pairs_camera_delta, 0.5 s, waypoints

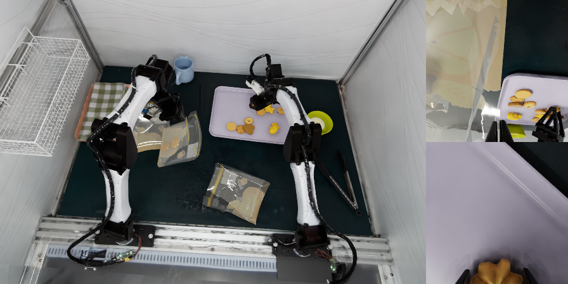R 188 -171 1158, -32 13 94, 80 -49 34, 40. L -116 -84 966, 42 48 77, 5 -86 51, 2. Camera 961, 2 -47 -88

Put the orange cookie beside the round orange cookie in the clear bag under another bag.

R: position x=+4 y=-24 z=-36 rotation rx=+5.3 ry=-0.3 rz=+0.9 grip=-3 | L: rotation rx=-0.1 ry=+0.0 rz=+0.0 grip=-2
